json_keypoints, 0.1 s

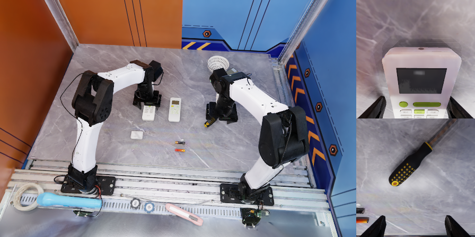R 273 -195 94, 0 0 -100, 0 -100 0, 74. L 371 119 16, -3 0 -100, 0 -100 0, 76. Camera -162 -40 842, 50 2 -86, 6 -100 1
{"right": {"points": [272.4, -194.0, 214.3, 273.0, -147.7, 94.1, 272.5, -241.4, 94.5]}, "left": {"points": [374.1, 118.5, 135.5, 371.0, 70.7, 15.5, 370.5, 166.5, 15.6]}}

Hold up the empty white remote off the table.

{"right": {"points": [272.4, -194.1, 214.3, 272.8, -147.3, 94.1, 272.3, -241.9, 94.5]}, "left": {"points": [375.7, 118.4, 136.9, 372.9, 69.7, 17.1, 372.5, 165.8, 16.7]}}
